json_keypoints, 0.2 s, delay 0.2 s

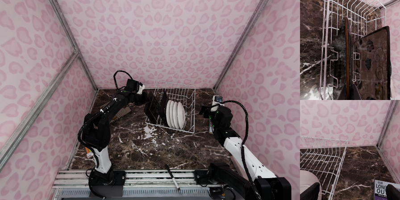R 358 -321 241, 95 -13 -29, -13 -99 2, 93. L 433 63 202, 33 -67 -66, -18 -73 66, 7. Camera -115 55 876, 64 0 -77, -1 -100 -1
{"right": {"points": [244.2, -305.5, 275.3, 365.5, -265.0, 239.6, 350.8, -377.5, 242.4]}, "left": {"points": [392.9, 144.1, 281.2, 430.1, 53.3, 210.8, 434.9, 73.1, 192.9]}}

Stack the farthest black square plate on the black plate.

{"right": {"points": [244.2, -305.5, 275.4, 365.6, -265.0, 239.9, 350.8, -377.4, 242.6]}, "left": {"points": [371.6, 159.6, 403.5, 409.1, 75.6, 325.8, 412.9, 91.0, 313.6]}}
